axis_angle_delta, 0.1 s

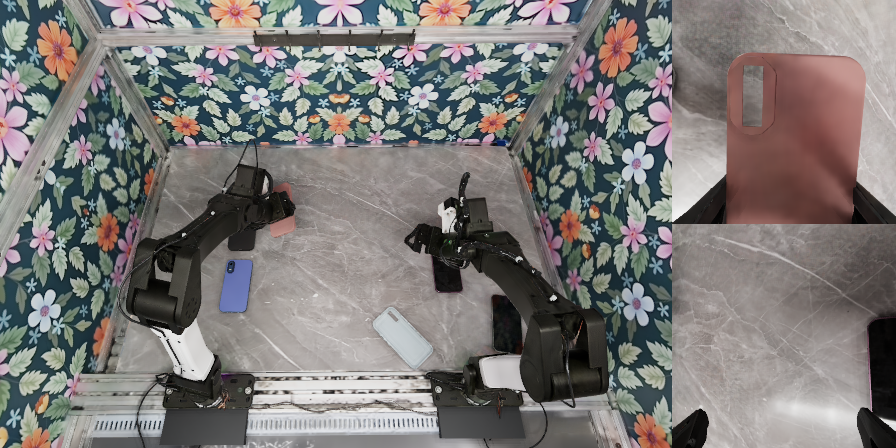R 319 -208 118, 42 41 -81, -7 -87 -48, 95. L 435 162 100, 48 -33 -81, 13 -89 44, 75. Camera -121 10 970, 51 0 -86, -1 -100 -1

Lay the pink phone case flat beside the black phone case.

right position: -2.3 -3.8 -2.5; rotation: -0.95 0.31 0.05 13.1; gripper: 9.5
left position: -0.2 1.4 -4.3; rotation: 0.90 0.36 -0.24 16.6; gripper: 5.8
